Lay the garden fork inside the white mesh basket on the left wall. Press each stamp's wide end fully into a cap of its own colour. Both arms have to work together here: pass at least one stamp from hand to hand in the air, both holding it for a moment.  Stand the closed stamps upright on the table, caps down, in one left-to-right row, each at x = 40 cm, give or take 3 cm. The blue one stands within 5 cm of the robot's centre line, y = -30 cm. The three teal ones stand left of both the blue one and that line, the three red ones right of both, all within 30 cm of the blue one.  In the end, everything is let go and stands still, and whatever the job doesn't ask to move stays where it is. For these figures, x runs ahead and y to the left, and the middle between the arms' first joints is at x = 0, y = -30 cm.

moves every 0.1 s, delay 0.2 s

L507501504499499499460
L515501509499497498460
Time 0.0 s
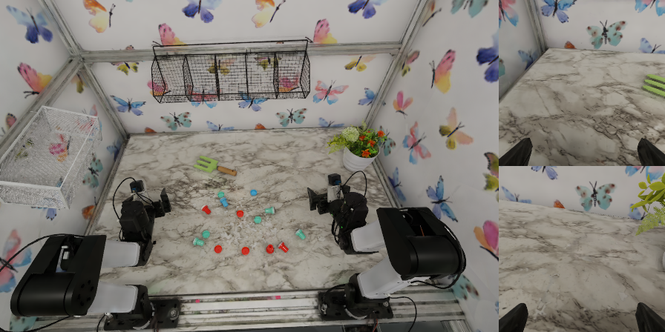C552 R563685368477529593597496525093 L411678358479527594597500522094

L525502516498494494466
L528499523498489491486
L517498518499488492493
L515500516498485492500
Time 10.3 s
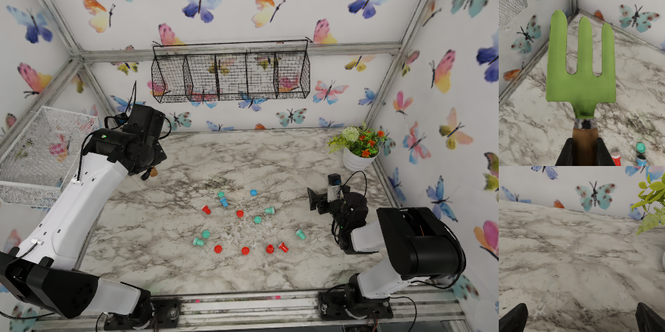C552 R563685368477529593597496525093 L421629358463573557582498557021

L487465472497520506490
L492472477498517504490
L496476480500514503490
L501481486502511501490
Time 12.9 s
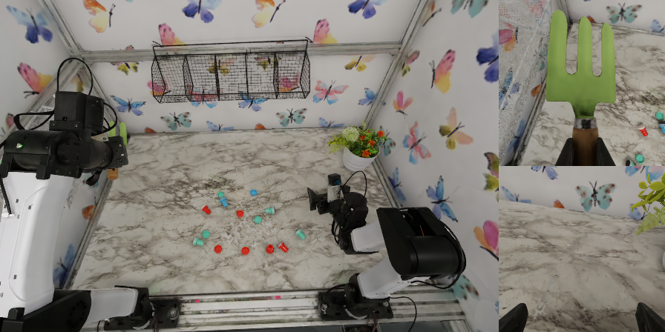C552 R563685368477529593597496525093 L412613345471574561594508534021

L482495500
L469490500
L464486501
L475487502502503499490
L477489503501505499490
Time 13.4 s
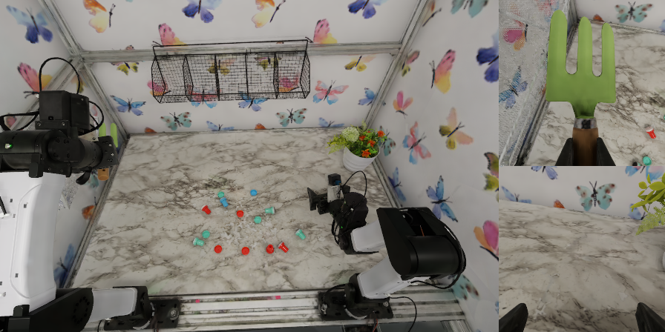C552 R563685368477529593597496525093 L405612344469574559592509537021

L475489503501506499490
L467488504501505499490
L465491502500505499490
L469496503498507499490
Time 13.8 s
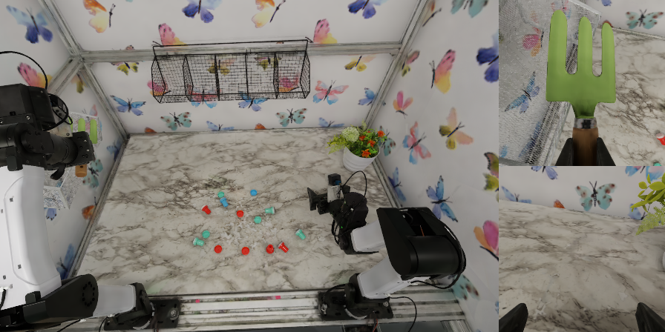C552 R563685368477529593597496525093 L393608344468573560592508539021

L472501502497509499490
L477507502495511499490
L479511502494513498490
L484515503494514498490
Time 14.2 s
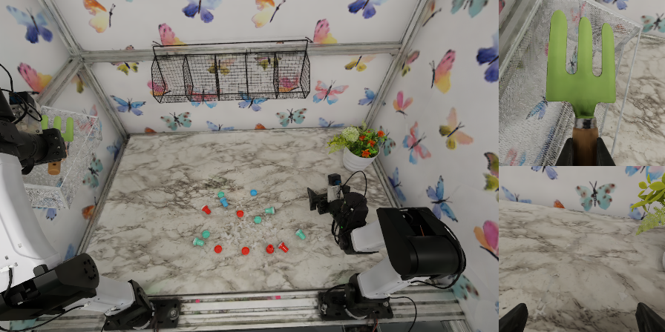C552 R563685368477529593597496525093 L380607344467574559592509539021

L487519503493514499490
L494521502493514499490
L497524502492514498490
L498526502492513498490
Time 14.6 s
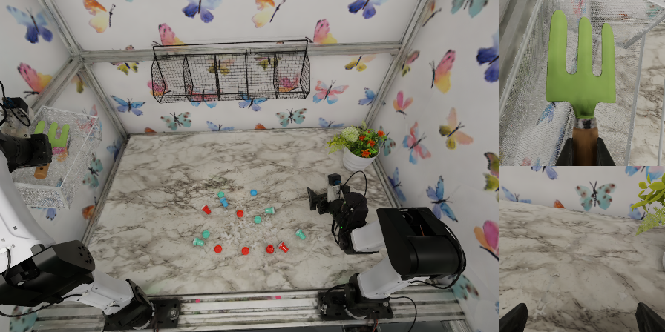C552 R563685368477529593597496525093 L371612344473578556595512529021

L499526502492512498490
L500524502494510498490
L500519503496508498490
L500513503499506498490
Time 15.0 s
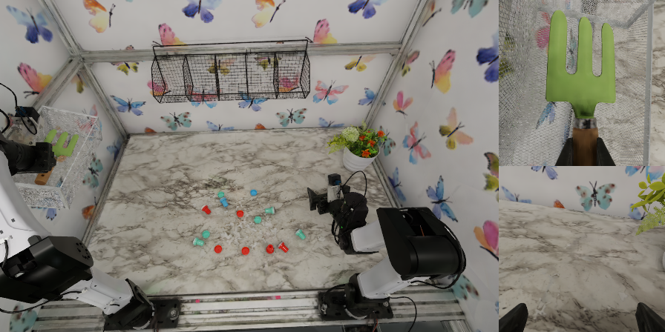C552 R563685368477529593597496525093 L370620344478583552597514518021

L499510504500504498490
L499509504501503498490
L500507504502502498490
L500507503502501498490
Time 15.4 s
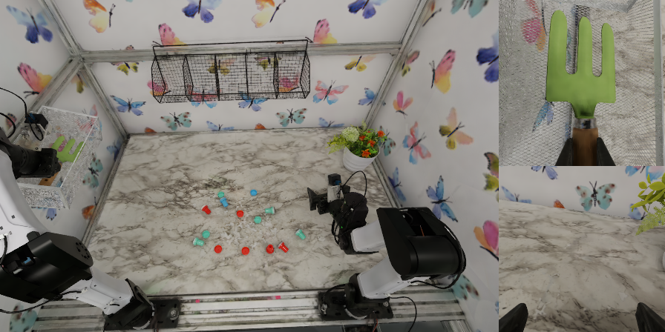C552 R563685368477529593597496525093 L369625344481585549598515512021

L500505502503501498490
L501500501503501498490
L502499499
L502499498
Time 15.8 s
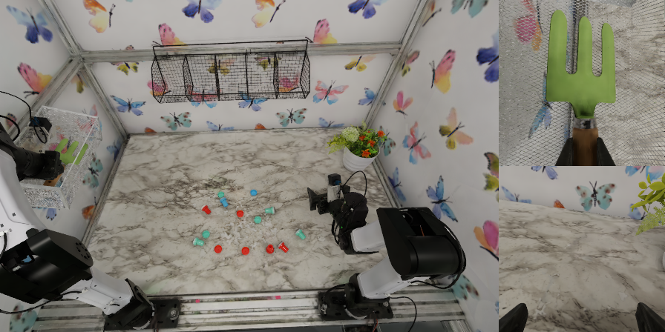C552 R563685368477529593597496525093 L368628345482585549598514511021

L502499498
L503499498
L503499497501500499517
L503499497501500499517
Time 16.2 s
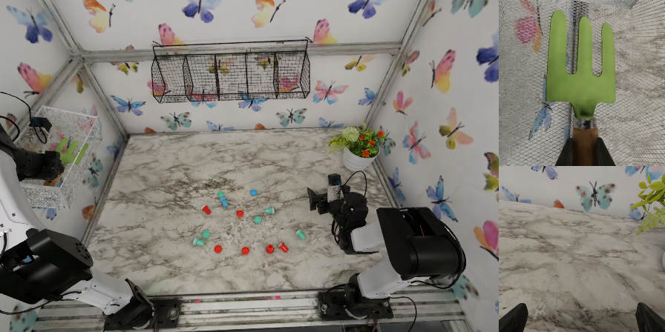C552 R563685368477529593597496525093 L368628346482585550598514511021

L503499497501500499515
L502498498
L502499499
hold
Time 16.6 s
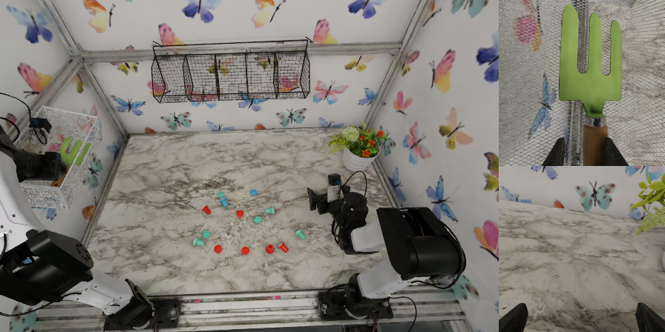C552 R563685368477529593597496525093 L368628345482585550598514511036

hold
hold
hold
hold
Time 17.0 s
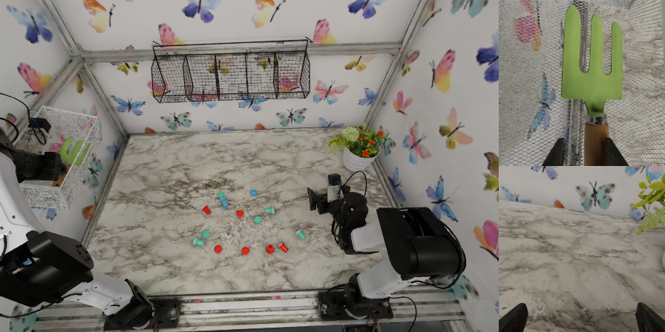C552 R563685368477529593597496525093 L368628345483584551599513511036

L501500500
L503492499
L505484499
L508468498504498500500
L511460497506496500500
L523460497509493498500
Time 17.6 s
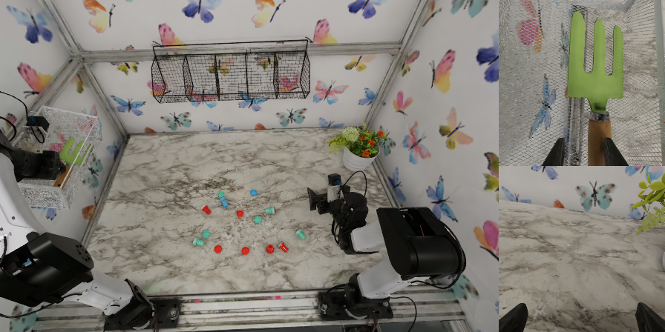C552 R563685368477529593597496525093 L369624345482583553598514511036

L535461497511492496500
L544473497508493496500
L545478495507492498500
L541486495505491499500
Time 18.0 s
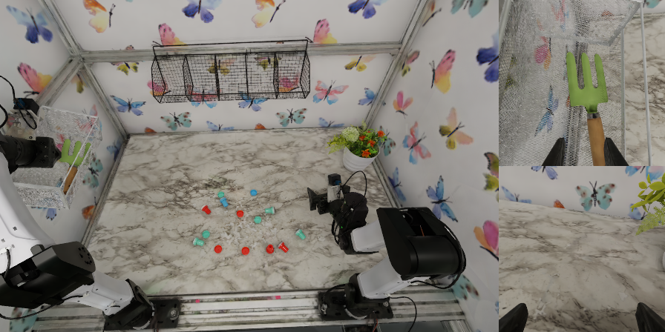C552 R563685368477529593597496525093 L376611345479576561598514515036

L537499497501491498500
L532507500500491499500
L530511503499491500500
L530511503500491500500
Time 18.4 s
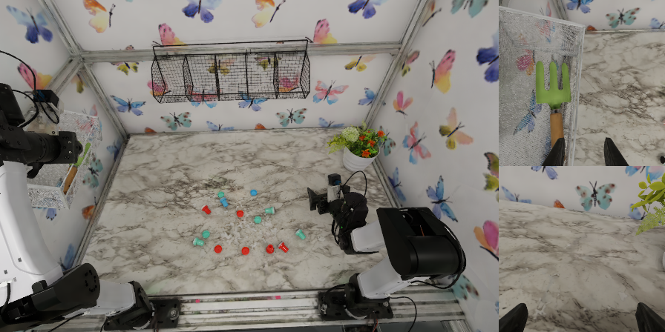C552 R563685368477529593597496525093 L394606345480573566598512516036

L530507504502491501500
L527506503502490501500
L527506504502490502512
L528508505502489501512
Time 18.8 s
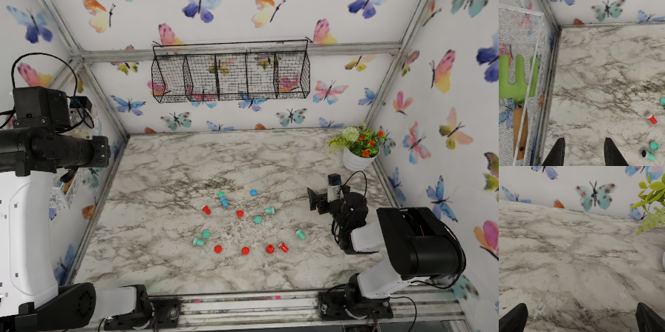C552 R563685368477529593597496525093 L409610345482575564598511514036

L529510505501490501507
L527515506500489501500
L524521508499488501500
L522527509498488501500
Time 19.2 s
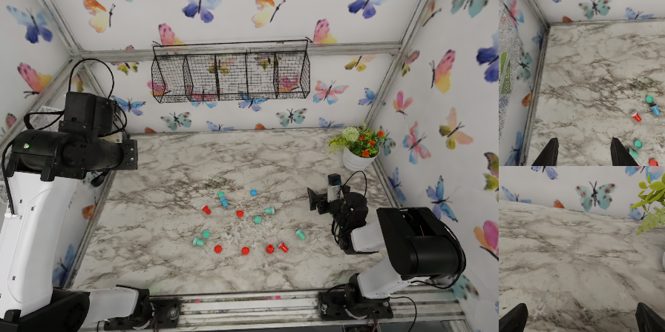C552 R563685368477529593597496525093 L422613346482575564598511515048

L520532512497488500500
L519532513497488499500
L516529513497489499500
L517532514497490499500
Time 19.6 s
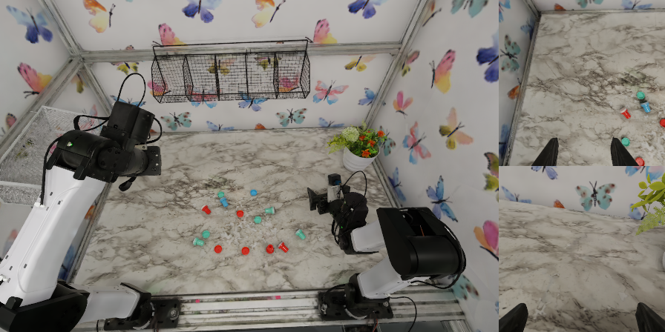C552 R563685368477529593597496525093 L432622347481578559598510518048

L517535514496490499500
L515532513497491499500
L516533513496491499500
L518535512496492499500
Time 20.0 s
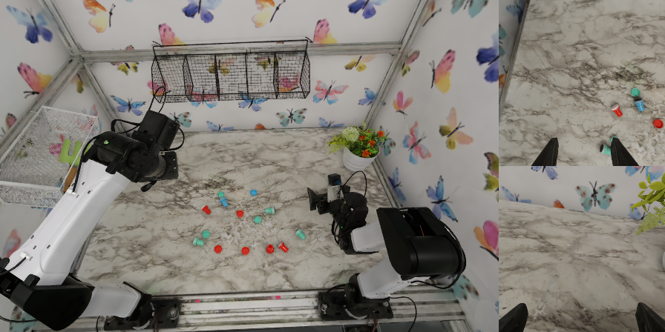C552 R563685368477529593597496525093 L438633349480582553597508523048

L516531511496493499500
L517534510495493498500
L519536510494493497500
L516530508495494498500
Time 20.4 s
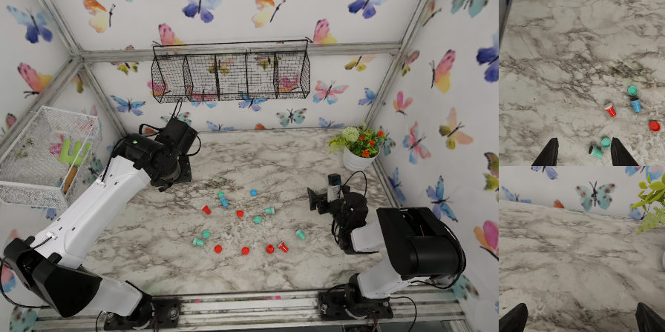C552 R563685368477529593597496525093 L444643352480586548596507528048

L518534508494494498500
L520536508493494498500
L515529506494495499500
L516533506493494498500
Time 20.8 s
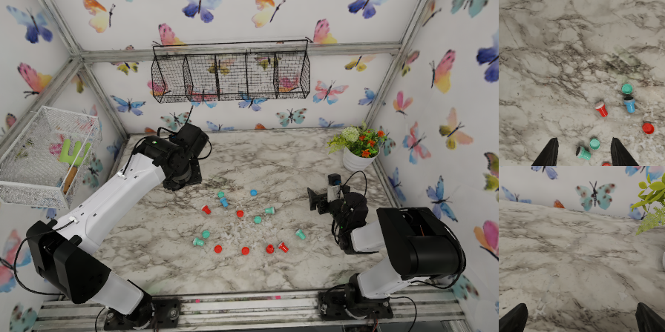C552 R563685368477529593597496525093 L449651354482589542595504532048

L516534505492494498500
L519539506491493497500
L521542506490493497500
L520540505490493497500
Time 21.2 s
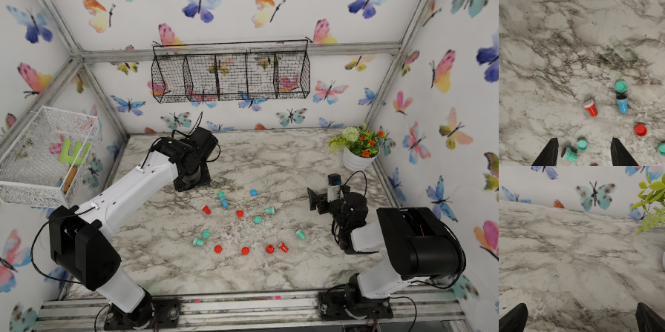C552 R563685368477529593597496525093 L454660357484592536594502535048

L520536505490493497500
L519533505490493496500
L519530506491493496500
L518528505491494496500
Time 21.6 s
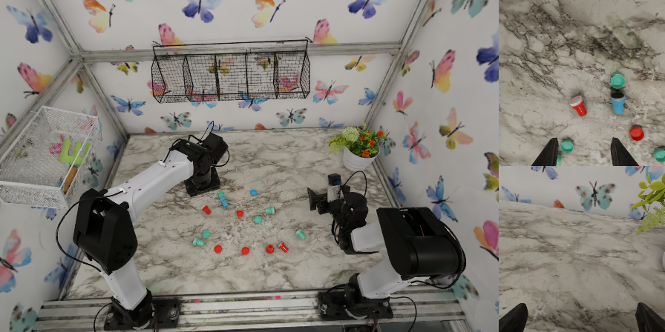C552 R563685368477529593597496525093 L459672358487596525592502540048

L517526505491494496500
L516525504490493497500
L515525503490493497500
L514523501489493497500
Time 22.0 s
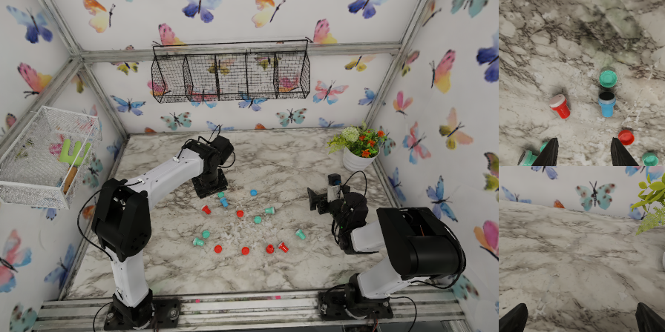C552 R563685368477529593597496525093 L465680360493598517590499544048

L511521498489494498500
L507516498491495500500
L504514496492495501500
L502513495492496502500
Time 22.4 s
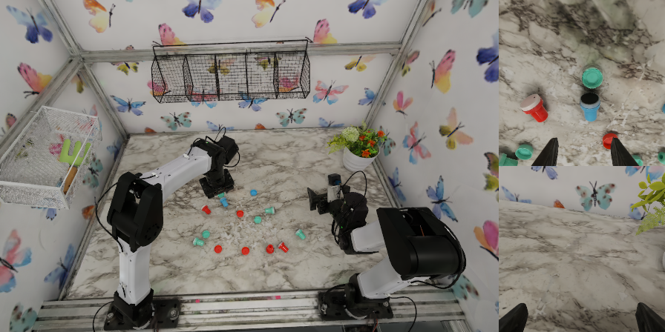C552 R563685368477529593597496525093 L471686362499599510588496548048

L502513495492496502500
L500513495492497503500
L500513495493497504500
L500513495493497504500
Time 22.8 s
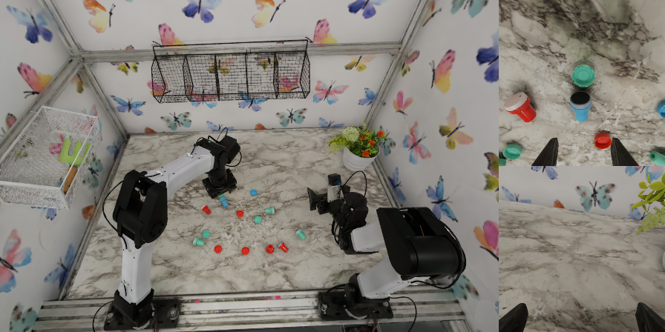C552 R563685368477529593597496525093 L473687363502600507587494550048

L500513495494497504500
L499511494494498504500
L498510494495498505500
L497509494495498505500
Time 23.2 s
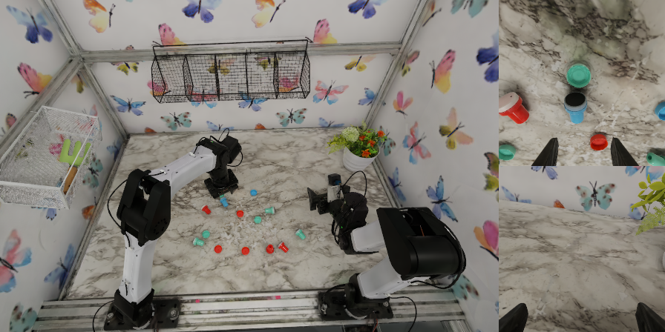C552 R563685368477529593597496525093 L475689363504600505586494551048

L496509494495498505500
L495509494495498505500
L495509494495499505500
L496508495496499505500
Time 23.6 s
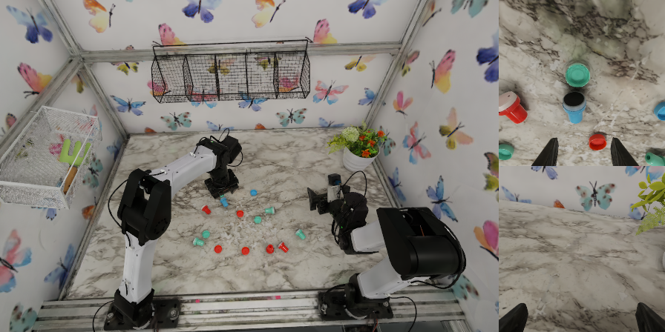C552 R563685368477529593597496525093 L475689363504600504585494552048

L496505496498499504500
L497501499
L498499500
hold
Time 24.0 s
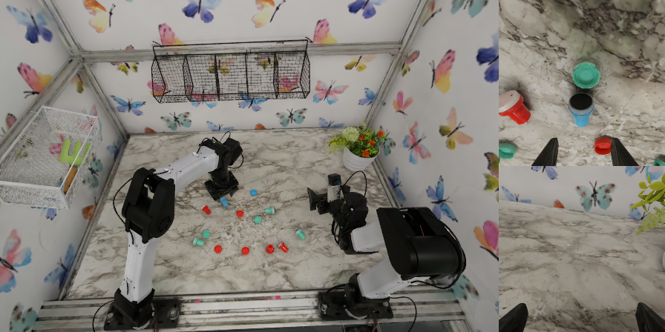C552 R563685368477529593597496525093 L474691362501600500585499553048

hold
hold
hold
R491498500499500501460 L498500504
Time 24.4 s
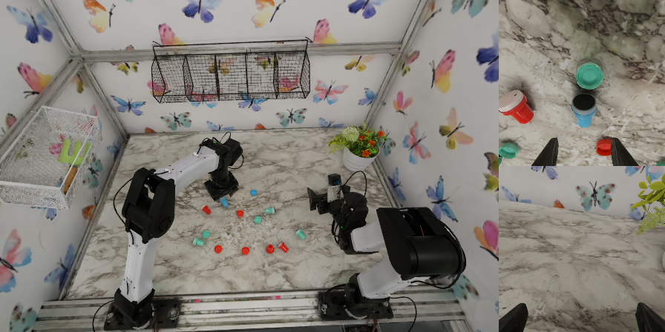C552 R563685368477529593597496525093 L473691362500600500585500553048

R483495500498499503460 L497501507
R469491499496498507463 L495505510500499500500
R464487500494499510483 L495510511
R474489503495501509492 L493511508
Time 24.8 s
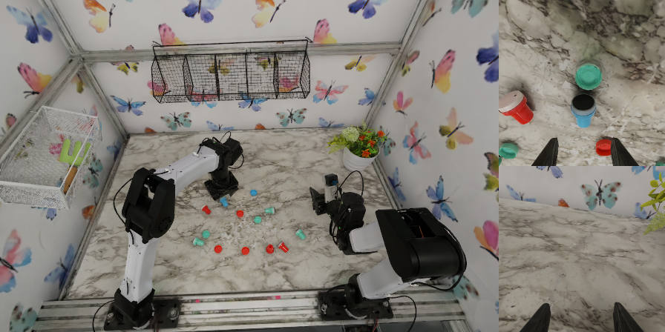C552 R559685367474530592596497528050 L474691362500600501585500553048

R475491503492502510500 L493515507499499500500
R472494502489503512500 L495517508
R476494501492502510500 L496515507
R475491501492502511500 L496523504
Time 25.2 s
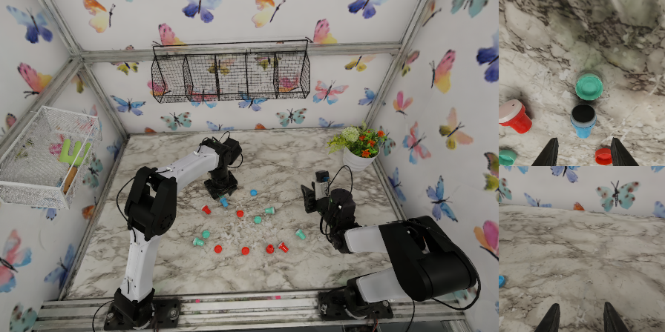C552 R550682367469532590595505531038 L473693364499600500584501555048

R474493501490502512500 L496529502
R465488501489500514500 L496526501
R463484502490500515500 L497520502
R467486501489500516500 L498511503
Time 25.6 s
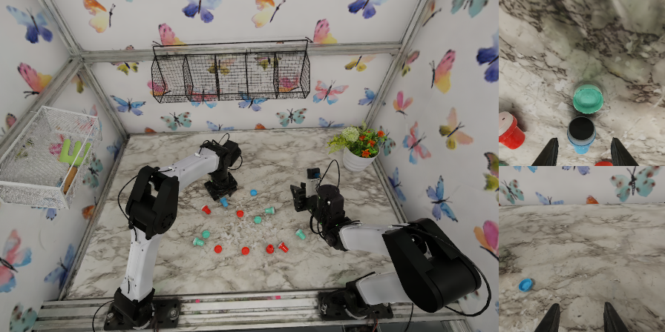C552 R538680365463537585593519531038 L472698365499600500583500555048

R468489500488500516500 L498508503
R469490500488500516500 L497508502
R468490500488499516500 L496508501
R469492499488499515500 L496508500
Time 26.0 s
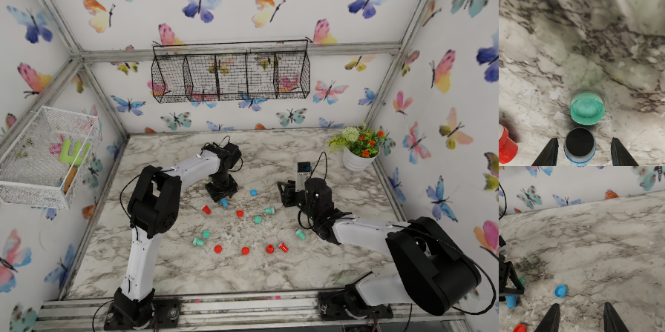C552 R526676364456540580588536531038 L472700365500600501583500555048

R470495499487498515500 L497506499
R471495499487497516500 L500504499500501500460
R472495499487497516500 L501501499500500500460
R473494499488497516500 L501500500500500500471
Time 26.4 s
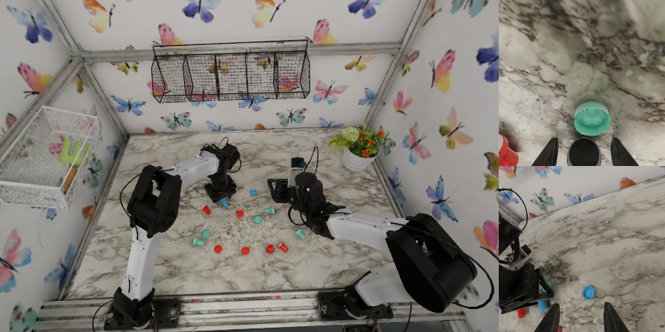C552 R517673364449542576582551527038 L471702365499600500584500555038

R473493499488496516500 L501500499500500500476
R475495501489496516500 L501491500500500500476
R477496503489496516500 L501482500500500500476
R480499505491496513500 L506471501499497496490
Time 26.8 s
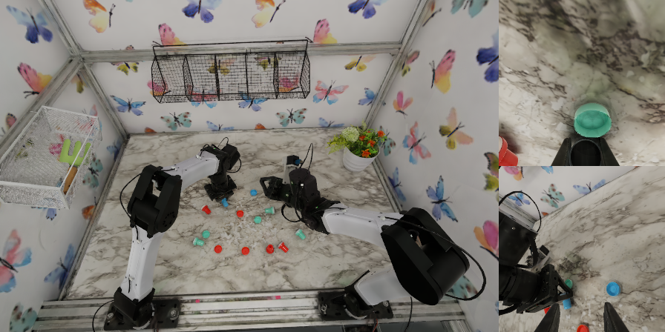C552 R510672363442542569573565522038 L471702365499600500584500555025

R482497508494497511500 L511461502498494492490
R487492508498498508500 L519458503495489486490
R491489507500499506500 L523459501493485482490
R494488506502499504500 L526465500490482480490
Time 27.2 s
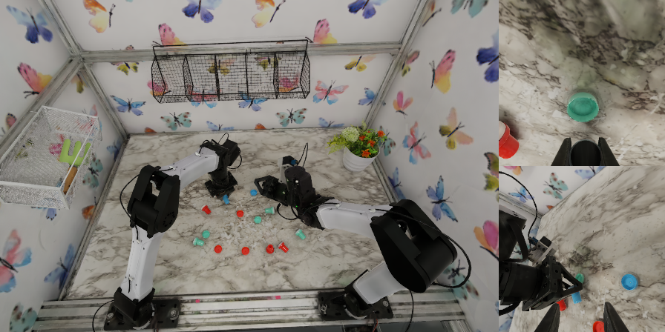C552 R505675363436544563566574515038 L473697367503600500583497556025

R495489506502500503500 L528472498488481479490
R495489506502500503500 L529477497488481479490
R495490506502500503500 L529480498487481478490
R496491505502500502500 L529480499488481477490
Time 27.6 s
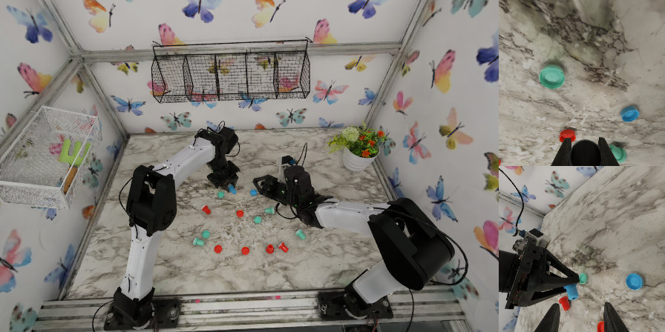C552 R504674363435543562564575515038 L480687370521598498573485567025

R498496503 L530478504489480476490
L529478506490480476490
L526478505491481477490
L521480502493485481490
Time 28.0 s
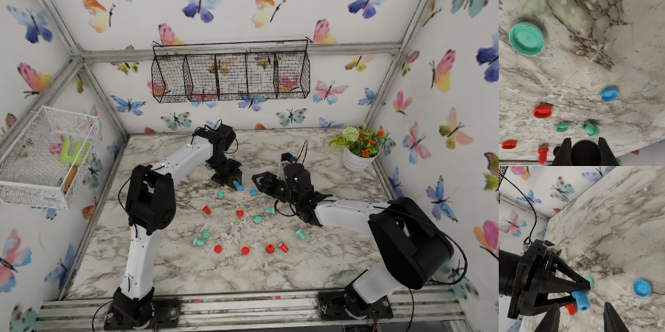C552 R503672364434541563562576516038 L487684369540592494556481580025

L519475503495487481490
L518469506498488481490
L517465507499488481490
L514465507500490484490
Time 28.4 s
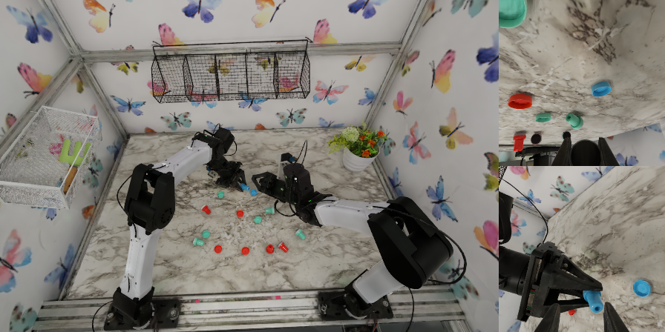C552 R503672364434541563563576516038 L491687369553585492542482589025

L514466506500491485490
L514467505500492486490
L513468504500493487490
L511469504501495489490
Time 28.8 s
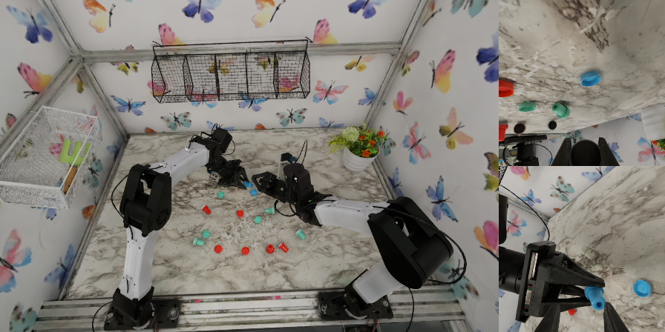C552 R503672364434541563562576516038 L494685371562579496531481593025

L509470503502496491490
L507471501502498492490
L505472500502498493490
L505473500502499493490
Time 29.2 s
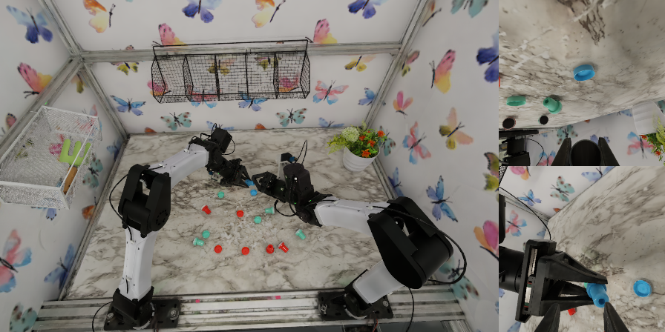C552 R503672364434541563562576516038 L496684371565576498526480595025

L505473500502499494490
L504476500502500495490
L503484500502500496490
L502493501
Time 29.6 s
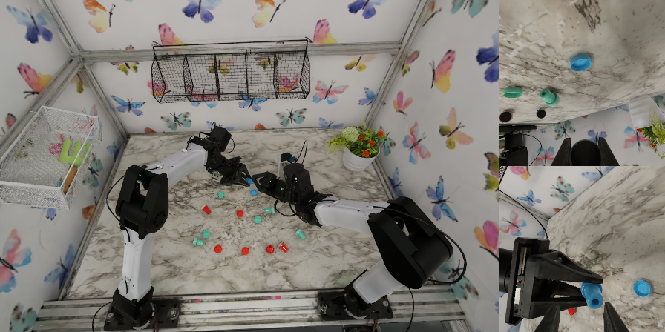C552 R503672364434541563562576516038 L497680371568574499524479595025

L501499502
L500502501
L499502501
L499502501
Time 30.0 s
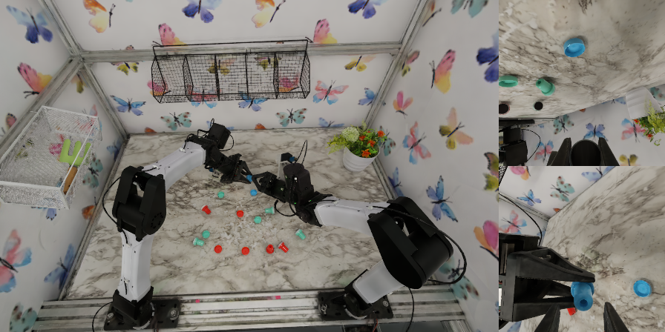C552 R503672364434541563562576516038 L497676371570571500523477594025

L499502501
L500502500
L500502500
L500502500
L500502500
L500502500
L500502500
L500502500
L500502500
L500502500
L500502500
hold
R497503502
R494506504 L500502500
R491507507501500500500 L500502500
R489507508
R490502506
R493497504
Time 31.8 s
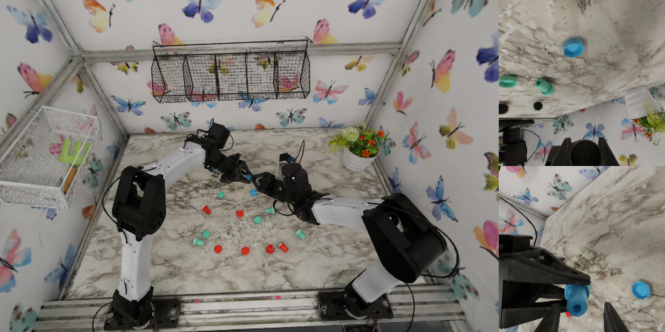C552 R502674366434542562563576515038 L497676372570571501523476594025

R495495502
R496496501
R496498501
R497499501
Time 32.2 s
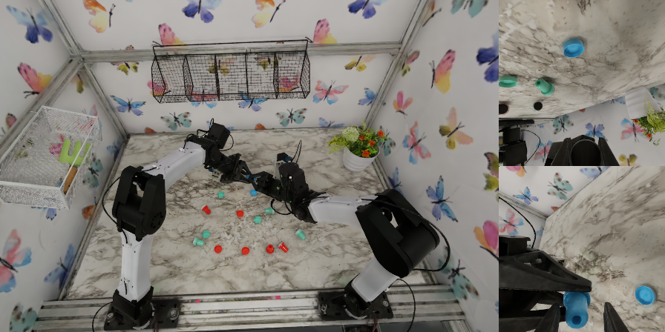C552 R501675367434542562563576516038 L497676372570571501523476594025

R498500501
R498499501
R498499501501501500463
R498499501501501500463
